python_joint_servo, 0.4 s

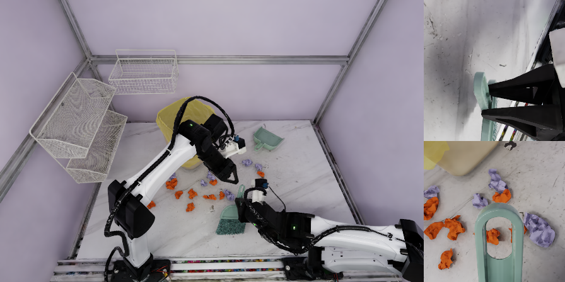R joints 69 61 37 -18 33 60, 191 -50 160, 73 39 -56, 13 -88 -45, 21. L joints -39 104 110 -81 35 9, 234 -11 254, -20 -58 -79, -75 -43 50, 40. Camera -128 71 893, 63 -2 -77, -2 -100 1
right.servo_j([1.211, 1.073, 0.643, -0.308, 0.580, 1.042])
right.gripper.move(0.021)
left.servo_j([-0.686, 1.824, 1.927, -1.409, 0.603, 0.155])
left.gripper.move(0.040)

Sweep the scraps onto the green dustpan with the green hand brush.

right.servo_j([1.212, 1.048, 0.648, -0.267, 0.590, 1.038])
right.gripper.move(0.000)
left.servo_j([-0.690, 1.839, 1.929, -1.401, 0.619, 0.153])
left.gripper.move(0.039)
